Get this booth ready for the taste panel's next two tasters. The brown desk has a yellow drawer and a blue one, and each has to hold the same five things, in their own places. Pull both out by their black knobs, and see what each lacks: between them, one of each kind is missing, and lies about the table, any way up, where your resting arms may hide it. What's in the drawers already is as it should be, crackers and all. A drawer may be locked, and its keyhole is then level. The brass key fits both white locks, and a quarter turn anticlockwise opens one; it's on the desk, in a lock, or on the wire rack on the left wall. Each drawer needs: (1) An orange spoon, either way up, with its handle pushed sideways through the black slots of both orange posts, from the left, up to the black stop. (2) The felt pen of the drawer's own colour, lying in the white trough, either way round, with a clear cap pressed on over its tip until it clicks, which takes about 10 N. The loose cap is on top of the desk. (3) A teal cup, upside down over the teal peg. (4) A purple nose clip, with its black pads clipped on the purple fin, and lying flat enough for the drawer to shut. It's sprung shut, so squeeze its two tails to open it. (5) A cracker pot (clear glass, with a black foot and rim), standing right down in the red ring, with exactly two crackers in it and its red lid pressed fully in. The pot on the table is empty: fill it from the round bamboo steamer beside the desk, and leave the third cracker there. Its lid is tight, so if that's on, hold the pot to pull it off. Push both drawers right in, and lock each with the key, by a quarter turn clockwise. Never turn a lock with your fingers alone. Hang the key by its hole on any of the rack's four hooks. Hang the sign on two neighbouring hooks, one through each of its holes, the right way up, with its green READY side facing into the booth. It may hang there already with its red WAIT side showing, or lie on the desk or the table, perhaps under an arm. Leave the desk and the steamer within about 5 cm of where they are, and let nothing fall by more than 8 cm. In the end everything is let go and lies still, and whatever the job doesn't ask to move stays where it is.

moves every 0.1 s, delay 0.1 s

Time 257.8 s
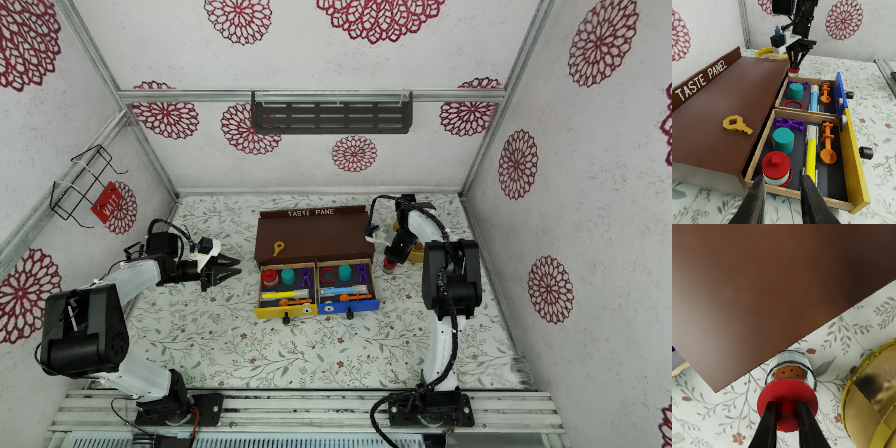C551 R540711387481598509548501588014 L430685364591528529530500405026

R502492501
R500492502
R500492502
R499493502
R499495502
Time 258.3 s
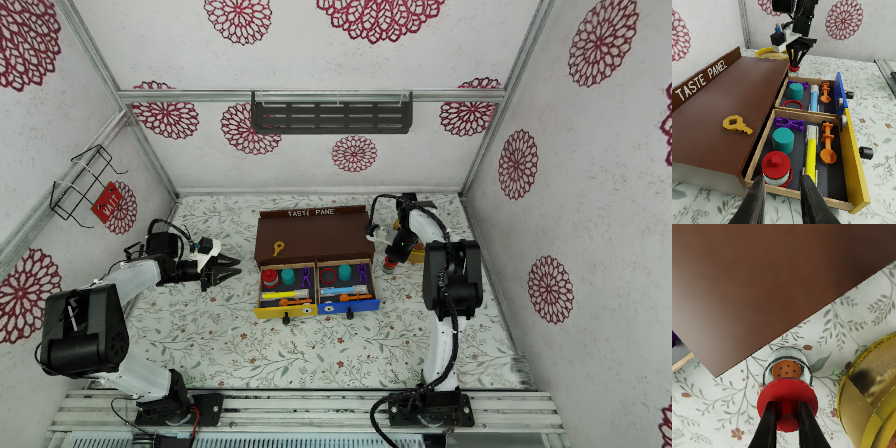C551 R540710387482598509548501588014 L430685364591528529530500405026

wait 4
R500502499
hold
R500502499
R500502499
R500502499
hold
R497504500499500499490
R494507501
R495509501
R497512501
R497514501
R496516501
R497517500
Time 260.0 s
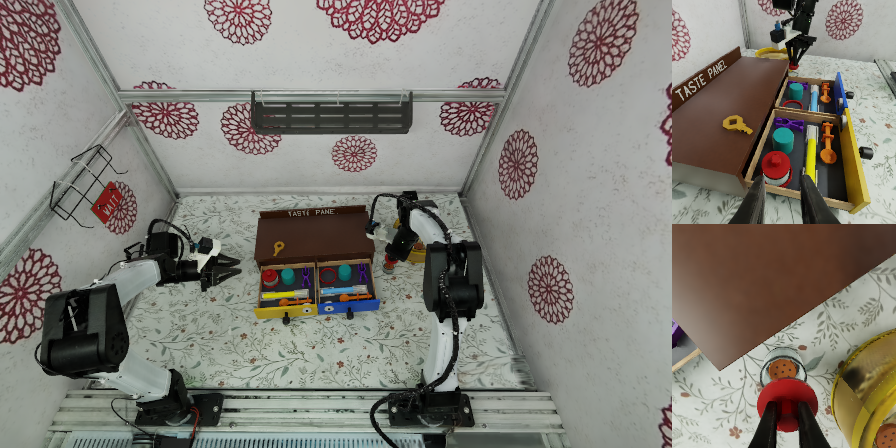C551 R540708388482598512548498588014 L430685364591528529530500405026

R497519498497501498490
R497521497496501498490
R497522496496501499490
R497522494496500499490
R497521492496500499490
